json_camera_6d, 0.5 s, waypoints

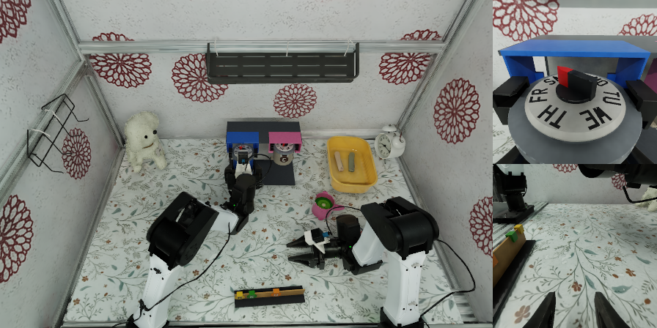R 138 267 892, -99 12 10, -3 -76 65, 41. L -10 -1 991, -2 -70 72, 100 -2 1, 68. Camera 897, 0 -64 -77
{"right": {"position": [0.138, 0.267, 0.892], "rotation": [-0.154, -0.635, -0.757, -0.027, -0.763, 0.645], "gripper": 0.041}, "left": {"position": [-0.010, -0.001, 0.991], "rotation": [-0.003, -0.718, -0.696, 1.000, -0.016, 0.012], "gripper": 0.068}}

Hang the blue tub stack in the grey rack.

{"right": {"position": [0.138, 0.267, 0.892], "rotation": [-0.154, -0.635, -0.757, -0.027, -0.763, 0.645], "gripper": 0.042}, "left": {"position": [-0.012, -0.006, 0.997], "rotation": [0.000, -0.720, -0.694, 1.000, -0.013, 0.013], "gripper": 0.027}}
